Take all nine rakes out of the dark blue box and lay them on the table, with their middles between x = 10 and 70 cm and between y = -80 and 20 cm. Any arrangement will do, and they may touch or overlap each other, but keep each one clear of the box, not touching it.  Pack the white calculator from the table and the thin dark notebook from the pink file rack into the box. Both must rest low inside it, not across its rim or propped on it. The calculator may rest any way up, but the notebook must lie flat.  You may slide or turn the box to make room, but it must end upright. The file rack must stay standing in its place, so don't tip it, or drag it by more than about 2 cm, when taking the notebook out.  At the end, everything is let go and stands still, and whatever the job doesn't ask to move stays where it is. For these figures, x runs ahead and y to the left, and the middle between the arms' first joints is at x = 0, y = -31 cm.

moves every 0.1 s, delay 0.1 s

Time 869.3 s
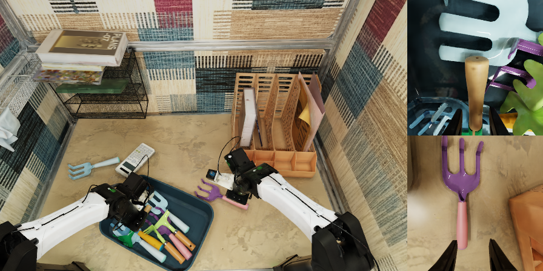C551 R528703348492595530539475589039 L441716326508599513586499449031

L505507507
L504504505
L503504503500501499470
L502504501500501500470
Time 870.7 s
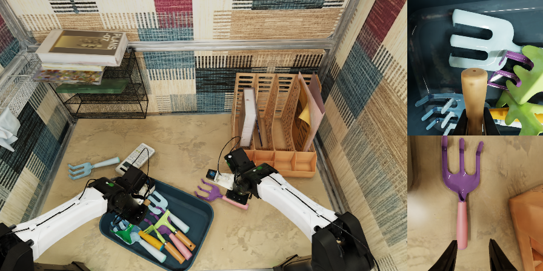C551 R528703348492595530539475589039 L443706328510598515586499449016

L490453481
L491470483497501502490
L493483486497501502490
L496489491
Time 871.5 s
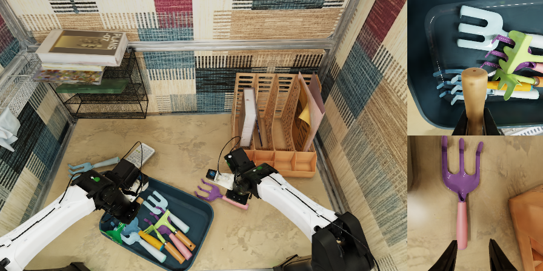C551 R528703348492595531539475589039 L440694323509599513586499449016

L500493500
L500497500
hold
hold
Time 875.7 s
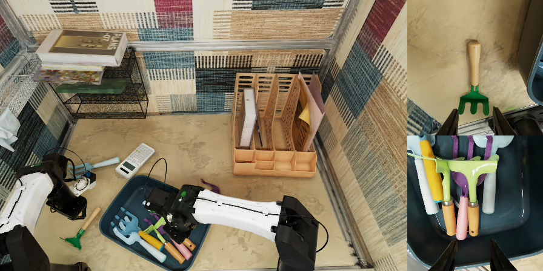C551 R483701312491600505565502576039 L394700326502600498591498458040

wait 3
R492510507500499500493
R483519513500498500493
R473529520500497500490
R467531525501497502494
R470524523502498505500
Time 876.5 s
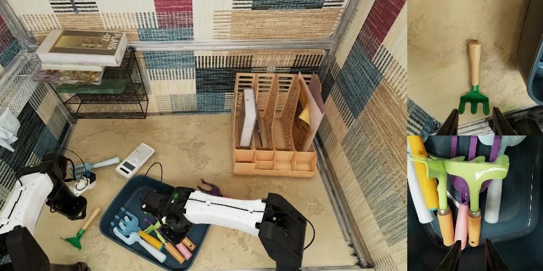C551 R480709313496600503563500578028 L394700326502600498591498458040

R476519519502499506500
R482517514502499506500
R486521512501499505500
R491520510501500503500
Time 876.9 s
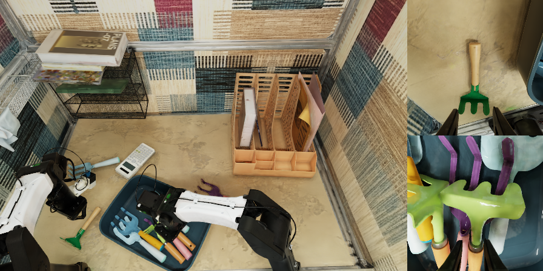C551 R473717317493600505561500579027 L394700326502600498591498458040

R494517508
R495514507
R498513506
R503511504499501499473
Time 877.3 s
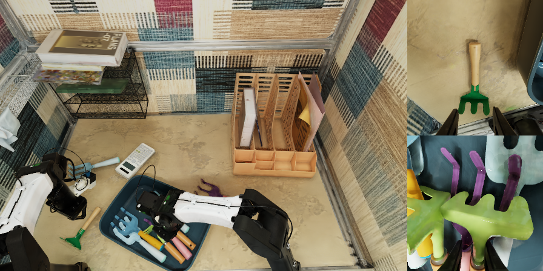C551 R471719318490599506561502579027 L394700326501600498591498458040

R504511504499501498473
R505512502498500497485
R506512503498501497485
R505512501498500497485
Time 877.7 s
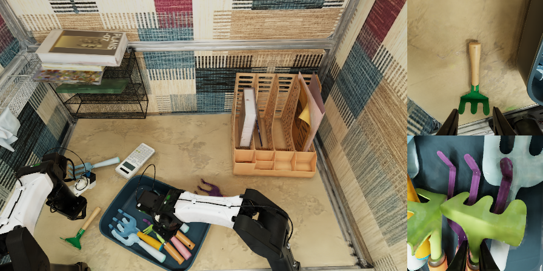C551 R471718319489599507561501579015 L394700326501600498591498458040

R505501501498501497490
R505490501498501497490
R506477500498501497490
R505465501
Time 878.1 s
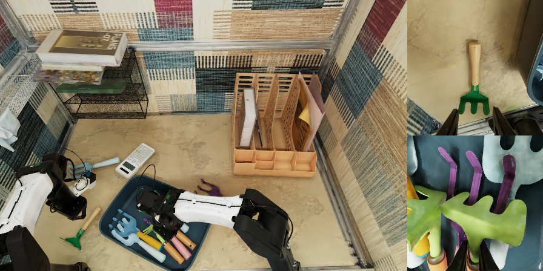C551 R472717319492599506561500579015 L394700326501600498591498458040

R507451500
R512441498
R515439497
R515442497500501503490
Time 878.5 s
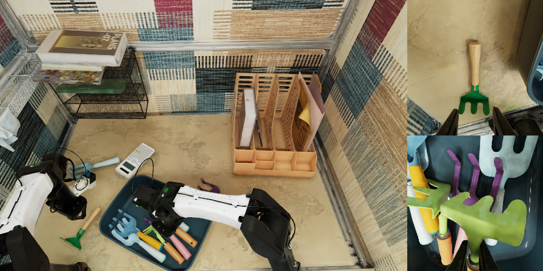C551 R473707318494600505561500579015 L394700326501600498591498458040

R512460498
R510476499
R506486500
R503487502
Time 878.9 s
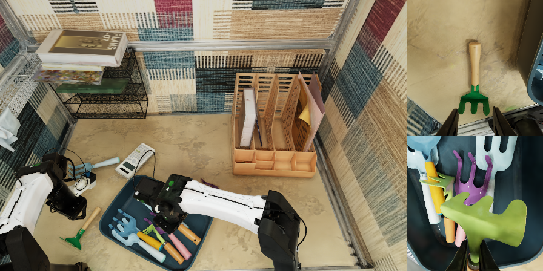C551 R476698317493600505561500579015 L394700326501600498591498458040

R501487503500501503490
R500487503500501503490
R498487502500501503490
R498488502501501503490
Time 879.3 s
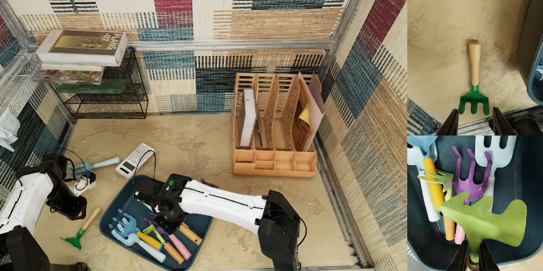C551 R477697317494600505561500579015 L394700326501600498591498458040

R499493502
R501498501
hold
R500502500
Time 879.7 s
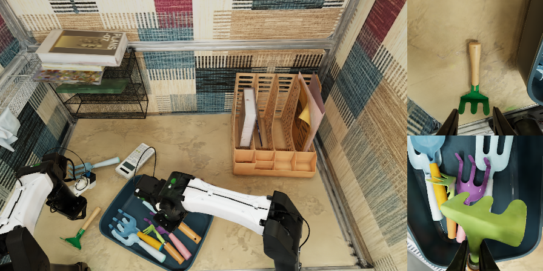C551 R476694317492599506561501579015 L394700326502600498591498458040

R500502500
R500502500
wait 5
R516500502499502500490
R531498504499504499490
R555495507499507499490
R568490509499509500490
R576492509499509499490 L513496498500511499500
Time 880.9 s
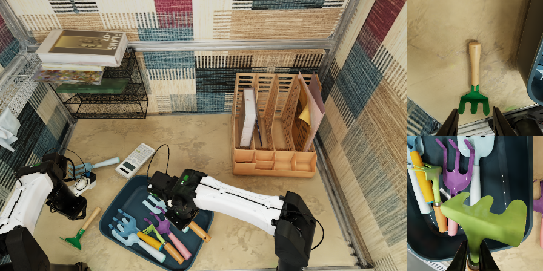C551 R491693320493600505568501573015 L394700326502600498591498458040

R577497508498508499490 L525492496501521497500
R576509506497507497490 L538489494502532496500
R576517505496507496490 L546489491502539494500
R565537503497503497490 L551492489501542493500
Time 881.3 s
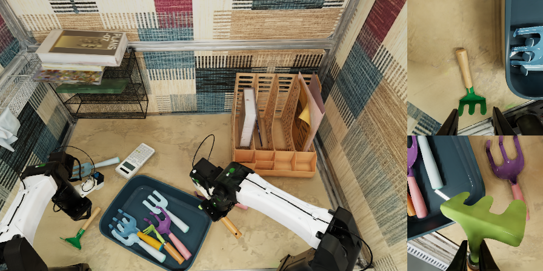C551 R513692324494600506578501563015 L401697327503600501580498440040

R554553502497499498490 L554495487500544493500
R533564502499495500490 L559498485500547492500
R516564506501493502490 L562500485500549492500
R501551510504493504490 L564504484500550491500
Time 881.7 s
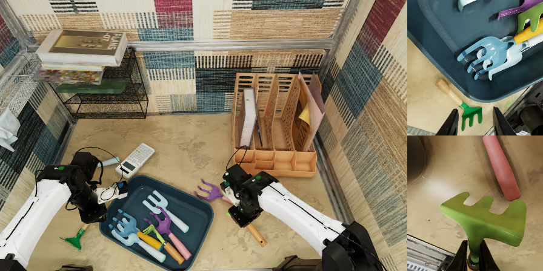C551 R534709322500600499582501557015 L418694325510599501543496410040

R494541512505493505490 L565507485500550491500
R492527512504495504490 L566509486501549491500
R493519509503496503490 L568510489501549491500
R497516503500497501525 L570510492502550490500
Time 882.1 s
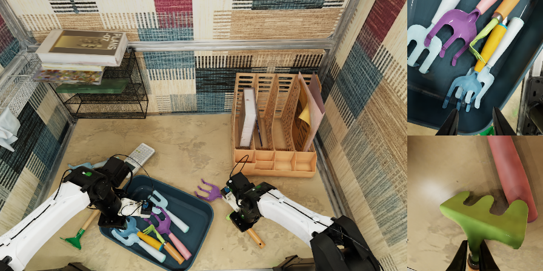C551 R533720325496600504580501560015 L442695320517598492483495402040

R499515499499497500525 L571508494503550489500
R500515499499498500520 L564507495503545489500
R500509498 L556506495503539490500
R500496499 L536505497502526493500
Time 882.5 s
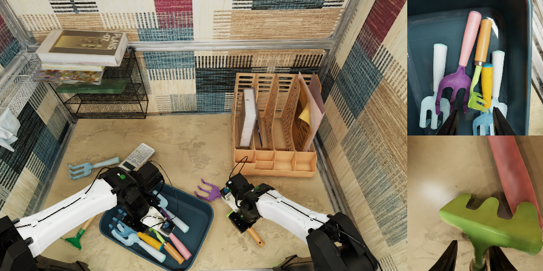C551 R533722325496600504580501561039 L462697318521597485440500420040

R500485497 L520504498501515496500
R501466497 L509504499500507498500
R499448499 L506504499499504499500
R500447498 L505504499
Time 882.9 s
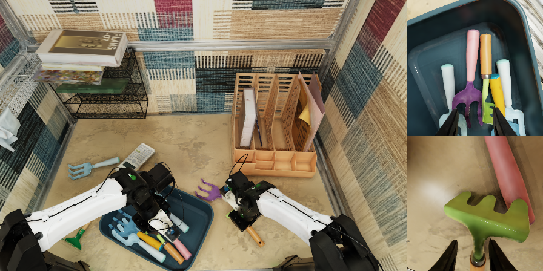C551 R532714327495600505579501561039 L466697318522596484431504428040

R503456492497498499500 L505504499
R506477487494498497500 L504504499
R506491487494498497500 L503503500
R504497489496498498500 L502501499
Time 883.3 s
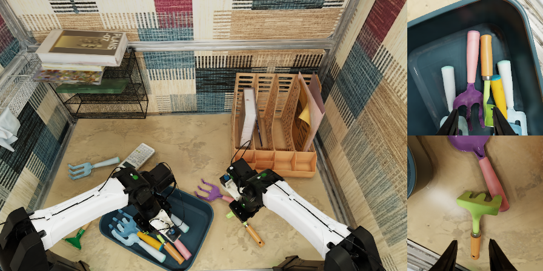C551 R532703327495600506579501561039 L467698318522596483430503429040

R502498493497498499500
R501498496
R500497497
R499497498
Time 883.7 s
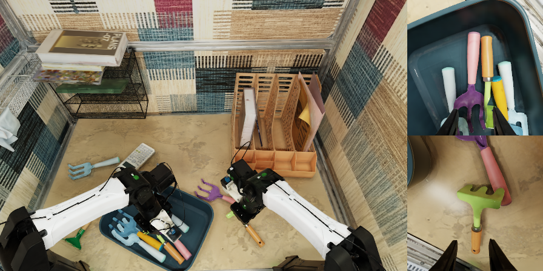C551 R533703325496600503579501561039 L467698318522596483430504429040

R499497500
R499498500
hold
hold
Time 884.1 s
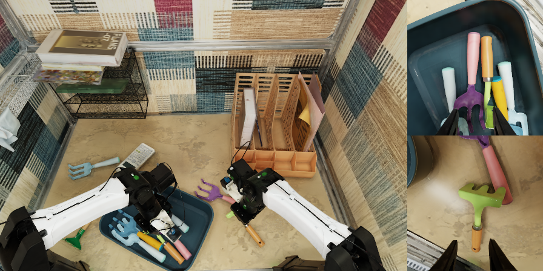C551 R533703325496600502578502562039 L468698318522596483430504429040

hold
L502513501500501500495
L505525503500502500495
L508541503500504500492
L508552503499505501495
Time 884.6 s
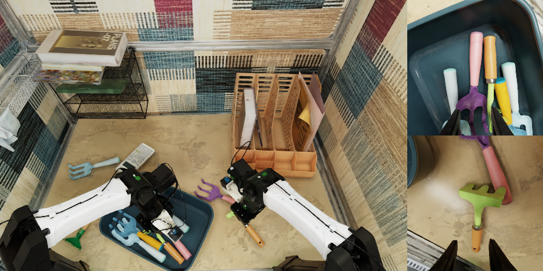C551 R533703325496600502578502562039 L469703318522596482429503430033

L509548501500505500500
L510540501501503498500
L510533499502502498500
L509531498502501498500
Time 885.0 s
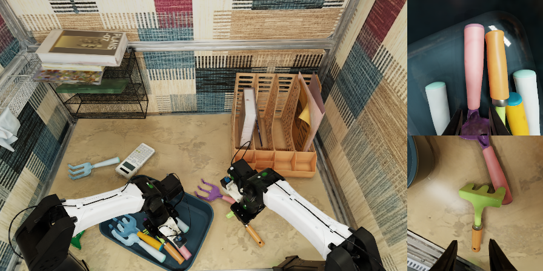C551 R533703325496600502578502562039 L471715318520596480427502432031

L506526498
L502520499
L499513500
L498509499
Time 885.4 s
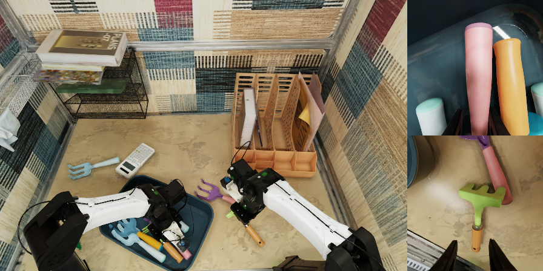C551 R533703325496600502578502562039 L474722318522596482425505434031

L496508497499499501470
L495508497499499502470
L495508497499499502484
L495508497499499502484
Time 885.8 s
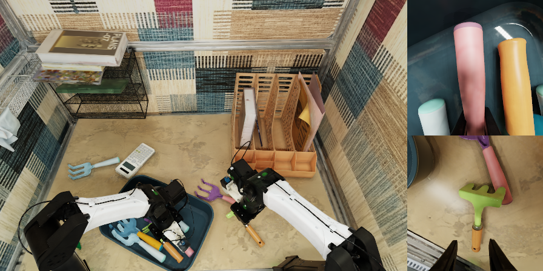C551 R533703325496600502578502562039 L474722318523596483425506434018

L495508497499499502484
L495495497
L495483497
L494468496
L494453497
L492435496
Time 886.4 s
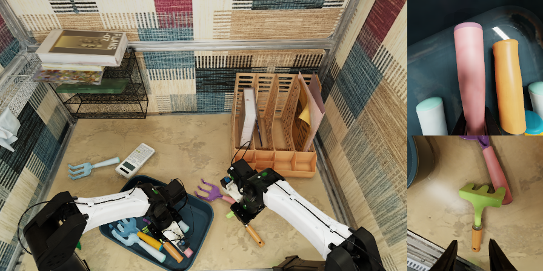C551 R533703325496600502578502562039 L473718318521596481426503433018

L487426492
L483433488
L480444486498499503490
L482466487497499504490
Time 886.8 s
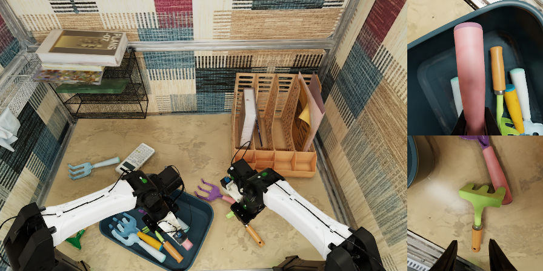C551 R533703325496600502578502562039 L473697318525596484426508433018

L485481490497499504490
L490489494498500503490
L493490497
L496490499
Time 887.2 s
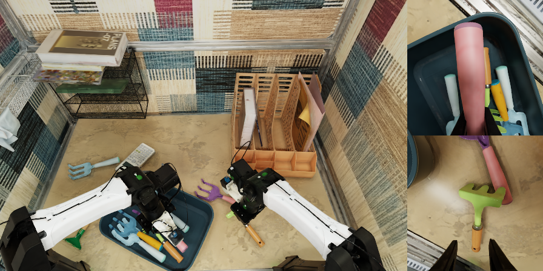C551 R533703325496600502578502562039 L470695315521596481426503433018

L497491500
L498492500
L498493500
L499495500
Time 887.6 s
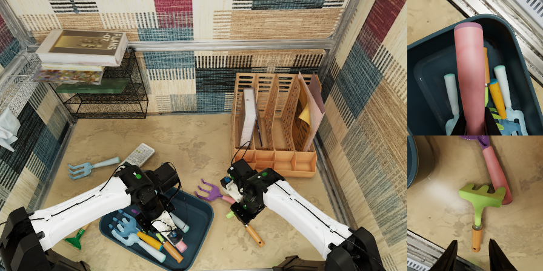C551 R533703325496600502578502562039 L470693315521596481426503433018

L499498501
hold
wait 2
L487501512501495500490
L473501522501490500490
